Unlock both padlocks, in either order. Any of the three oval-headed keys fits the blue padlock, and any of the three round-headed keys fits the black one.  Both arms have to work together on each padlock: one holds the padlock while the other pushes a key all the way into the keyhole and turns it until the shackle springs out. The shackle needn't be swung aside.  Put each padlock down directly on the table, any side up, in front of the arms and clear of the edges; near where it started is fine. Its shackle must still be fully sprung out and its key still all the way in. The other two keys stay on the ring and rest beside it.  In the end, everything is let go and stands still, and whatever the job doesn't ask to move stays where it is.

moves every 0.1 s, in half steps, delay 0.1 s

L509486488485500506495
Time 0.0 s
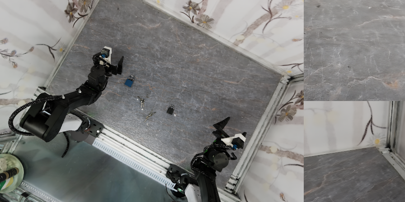C587 R592689235568507573573503432096 L446709321527538588595502470095

L519472476471502509495
L535458460465502512492
L547458447464500513494
L536492437459498517500
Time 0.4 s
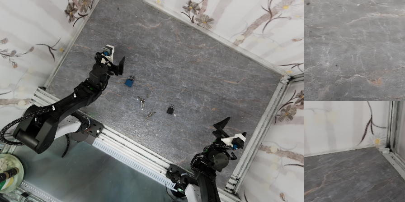C587 R592689235568507573573503432096 L453701317530547583594501466086

L527516428459494520495
L523512429462490518495
L528498430467490515500
L532486433473490513494
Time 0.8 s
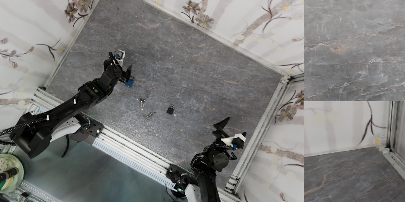C587 R592689235568507573573503432096 L462703305527565571593501463081

L530486434475488513494
L530494434476490515500
L528502435476488515494
L528506435477488517495
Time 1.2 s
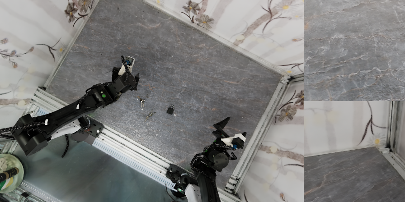C587 R592689235568507573573503432096 L472700294526574562592500462073

L528504435479488516500
L531502435479490516494
L531500435481490515494
L529500436481490515500
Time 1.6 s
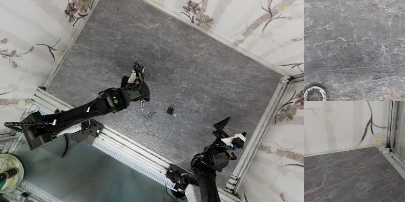C587 R592689235568507573573503432096 L481701284522581553592500462065

L530504434481490515495
L530506434479492516495
L530508434479492516500
L533510430476494515494
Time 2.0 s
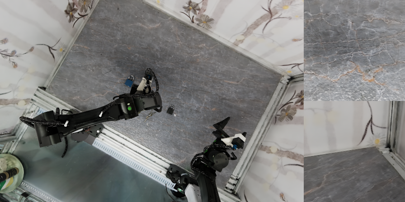C587 R592689235568507573573503432096 L490701274519587546593500463060

L533512427475494516494
L531514426475496516500
L531518426474496519495
L530520425472496520495
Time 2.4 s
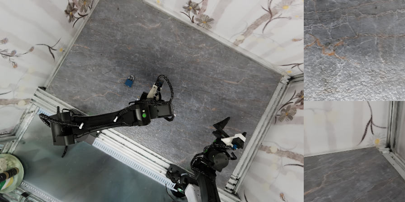C587 R592689235568507573573503432096 L500703263516592536593499463053

L528522426472496520500
L523526429470498521500
L514528433470498521500
L508526443472498520500
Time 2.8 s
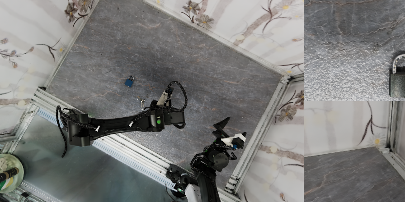C587 R592689235568507573573503432096 L509706253513596524593497462050

L501524452475498521500
L493516463483498518500
L488516470483500518500
L484518475483500518500
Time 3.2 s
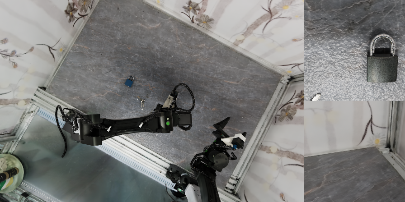C587 R592689235568507573573503432096 L513710248510598515593497463050

L484520479482500517500
L483522482484500516500
L483520482484500518500
L484518484484500518500
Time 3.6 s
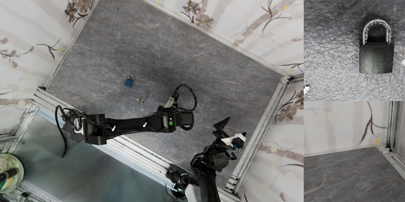C587 R592689235568507573573503432096 L514713245507599507593496463050

L486516487485500515500
L481512490488500516500
L477508495492500514500
L477504499493500513500
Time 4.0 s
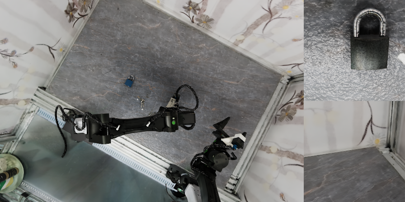C587 R592689235568507573573503432096 L515715243506600502593496463050

L476502502496500514500
L477502503496500514500
L477502503498500513500
L479502503497500511500
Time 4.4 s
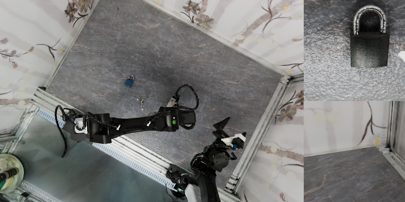C587 R592689235568507573573503432096 L515715243504600501593497463050

L482502501499500510500
L488502499499500507500
L495502498
hold
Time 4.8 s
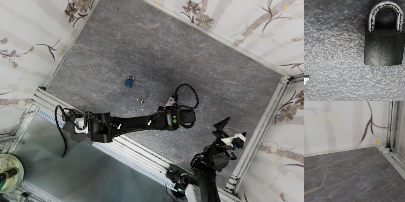C587 R592689235568507573573503432096 L512715244500600500593501463050

hold
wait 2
L517482507
L530466513
L534470516
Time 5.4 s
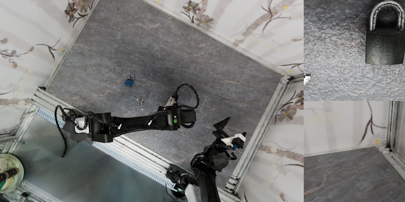C587 R592689235568507573573503432096 L515713244501600501593500463050

L518486516
L500504513499500507500
L501510511499500507500
L507508510
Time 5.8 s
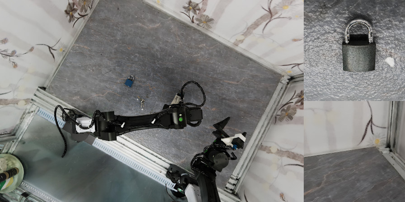C587 R592689235568507573573503432096 L519711246500600501593500463050

L512504509
L507502510
L502502508
L498500505
